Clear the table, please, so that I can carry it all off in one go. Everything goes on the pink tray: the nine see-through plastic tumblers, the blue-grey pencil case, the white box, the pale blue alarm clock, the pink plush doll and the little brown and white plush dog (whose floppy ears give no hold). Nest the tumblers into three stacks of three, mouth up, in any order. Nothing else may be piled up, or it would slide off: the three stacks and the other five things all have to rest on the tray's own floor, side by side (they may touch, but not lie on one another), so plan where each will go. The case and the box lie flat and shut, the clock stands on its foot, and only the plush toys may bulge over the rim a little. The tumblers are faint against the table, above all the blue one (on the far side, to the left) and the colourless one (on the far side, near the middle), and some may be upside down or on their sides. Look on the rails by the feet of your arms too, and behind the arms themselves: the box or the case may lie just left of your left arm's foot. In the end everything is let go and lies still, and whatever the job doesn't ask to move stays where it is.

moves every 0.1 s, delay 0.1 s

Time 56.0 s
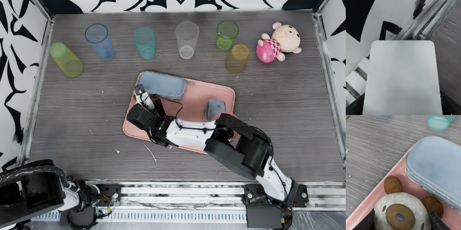C571 R465714331465566566590503544063 L367714260458578547577503564089

R500500500499500500512 L500500501500499501488
L500500501500499501488
R503496497499500498500 L506492503502498497488
R505491494498500497500 L514486506504498492488
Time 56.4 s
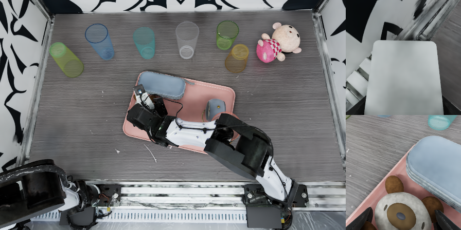C571 R465714330465567566590503544078 L367713259458578546577504564078

R507481492498500497500 L519476511504495490494
R506469491 L520469515504493489494
R503452492 L526465526503493492494
R500440494502500504500 L531464535502494493504
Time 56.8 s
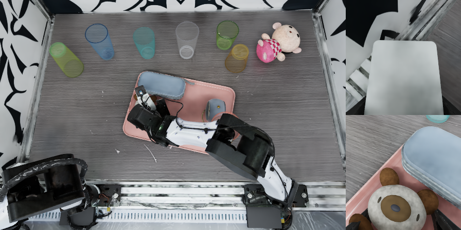C571 R468714329469571564590499544078 L370706262459579546575501566078

R504445500503501505506 L533469538502499495500
R509456505503501504506 L531475535502503495500
R515468509502502503500 L526481528501504495500
R522475512501503501505 L525482527500508495500
